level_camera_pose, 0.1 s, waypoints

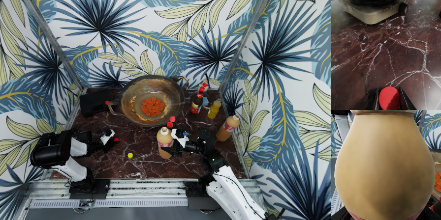R 25 639 286, -95 18 26, 26 1 96, 66. L -286 888 400, 69 49 52, 61 -2 -79, 28. Camera 902, 3 81 59, 100 -4 0
R506660322405518526526501596066 L428722350569549552561498421028

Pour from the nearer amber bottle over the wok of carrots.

R502647325404513524524501597026 L428722347571548552560498420000
